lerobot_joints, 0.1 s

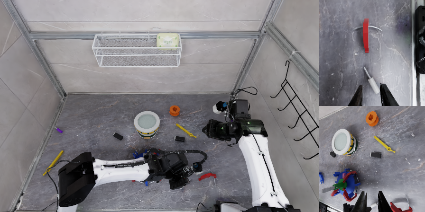R joints -4 70 72 -60 -24 8, 294 -261 237, 49 37 -79, 0 -91 -42, 18. L joints -70 113 79 -19 8 11, 151 -174 77, 6 -60 -80, -99 -11 1, 24. Camera -120 -51 885, 65 -1 -76, -2 -100 0
{"right_j1.pos": -4.1, "right_j2.pos": 70.4, "right_j3.pos": 71.7, "right_j4.pos": -60.5, "right_j5.pos": -23.9, "right_j6.pos": 7.8, "right_grip.pos": 20, "left_j1.pos": -70.0, "left_j2.pos": 113.2, "left_j3.pos": 78.6, "left_j4.pos": -19.1, "left_j5.pos": 8.2, "left_j6.pos": 11.5, "left_grip.pos": 27}

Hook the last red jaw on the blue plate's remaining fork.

{"right_j1.pos": -3.8, "right_j2.pos": 69.0, "right_j3.pos": 71.1, "right_j4.pos": -57.5, "right_j5.pos": -27.4, "right_j6.pos": 6.7, "right_grip.pos": 20, "left_j1.pos": -70.4, "left_j2.pos": 118.6, "left_j3.pos": 85.4, "left_j4.pos": -20.3, "left_j5.pos": 7.6, "left_j6.pos": 11.7, "left_grip.pos": 28}
